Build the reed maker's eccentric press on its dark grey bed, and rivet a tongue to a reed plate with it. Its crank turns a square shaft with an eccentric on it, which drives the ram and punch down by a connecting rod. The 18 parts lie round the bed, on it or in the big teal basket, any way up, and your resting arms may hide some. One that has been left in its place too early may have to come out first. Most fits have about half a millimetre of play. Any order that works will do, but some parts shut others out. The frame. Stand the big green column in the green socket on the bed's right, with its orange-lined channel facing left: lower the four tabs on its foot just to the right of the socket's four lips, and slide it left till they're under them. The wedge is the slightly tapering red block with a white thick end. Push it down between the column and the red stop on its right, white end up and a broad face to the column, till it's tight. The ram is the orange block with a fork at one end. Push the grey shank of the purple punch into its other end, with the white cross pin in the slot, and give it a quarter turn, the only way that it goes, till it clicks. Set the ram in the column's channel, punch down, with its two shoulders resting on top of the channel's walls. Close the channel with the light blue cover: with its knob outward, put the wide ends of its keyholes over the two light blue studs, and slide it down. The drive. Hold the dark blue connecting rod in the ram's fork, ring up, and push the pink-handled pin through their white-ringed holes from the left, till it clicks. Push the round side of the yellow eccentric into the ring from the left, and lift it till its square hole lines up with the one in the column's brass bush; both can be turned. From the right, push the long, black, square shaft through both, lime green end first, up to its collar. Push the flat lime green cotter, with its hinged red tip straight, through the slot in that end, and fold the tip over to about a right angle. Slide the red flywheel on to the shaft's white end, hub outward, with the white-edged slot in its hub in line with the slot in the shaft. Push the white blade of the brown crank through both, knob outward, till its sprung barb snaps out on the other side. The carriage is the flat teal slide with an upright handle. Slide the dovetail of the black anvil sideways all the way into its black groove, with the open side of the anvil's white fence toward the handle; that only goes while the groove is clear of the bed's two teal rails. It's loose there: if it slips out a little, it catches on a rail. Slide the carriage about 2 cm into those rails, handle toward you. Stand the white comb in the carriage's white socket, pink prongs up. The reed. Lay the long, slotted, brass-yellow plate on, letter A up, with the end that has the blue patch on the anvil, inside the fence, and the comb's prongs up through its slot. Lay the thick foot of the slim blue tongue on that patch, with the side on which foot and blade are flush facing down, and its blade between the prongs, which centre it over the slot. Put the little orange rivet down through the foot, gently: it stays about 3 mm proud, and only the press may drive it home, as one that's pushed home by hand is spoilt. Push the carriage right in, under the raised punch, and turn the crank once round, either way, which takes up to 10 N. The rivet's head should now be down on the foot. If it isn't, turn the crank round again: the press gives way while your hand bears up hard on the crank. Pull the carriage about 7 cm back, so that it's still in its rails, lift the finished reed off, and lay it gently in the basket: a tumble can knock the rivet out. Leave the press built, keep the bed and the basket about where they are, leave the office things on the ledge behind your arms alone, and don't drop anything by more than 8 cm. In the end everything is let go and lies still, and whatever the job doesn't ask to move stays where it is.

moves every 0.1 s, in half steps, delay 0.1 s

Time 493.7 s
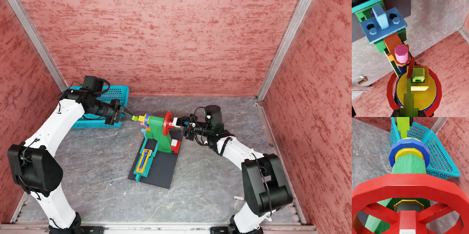C551 R496667377410525535519450585028 L457661381575563518521451584016

R494498502 L503502505
R494498502 L504500502
R494498502
R494498502
R494498502
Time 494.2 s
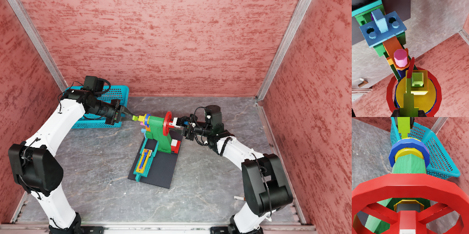C551 R496667377410525535519450585028 L457661381575564519521451584016

R494498502
R494498502
R494498502 L502496499499500498500
R494498502 L501492497494500499500
R494498502 L499488496
R494498502 L500484493
R494498502 L499482488
R494498502 L498478487
